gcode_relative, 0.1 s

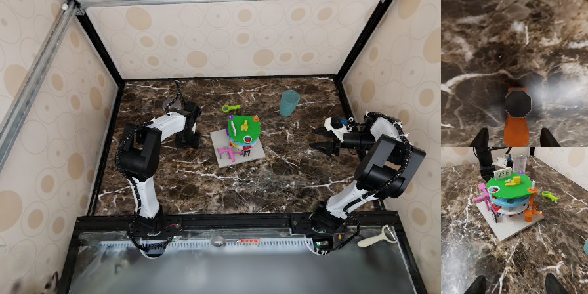R 274 -294 179, 33 87 -38, 94 -35 0, 58. L 333 186 24, 7 0 -100, -14 -99 -1, 48. Camera -150 43 923, 47 1 -88, -2 -100 -2

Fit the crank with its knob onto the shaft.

T1 G91 G1 X0.0 Y0.0 Z0.0 A0.0 B0.0 C0.0 S58.3
T2 G91 G1 X0.3 Y0.0 Z0.4 A0.0 B0.0 C0.0 S48.6
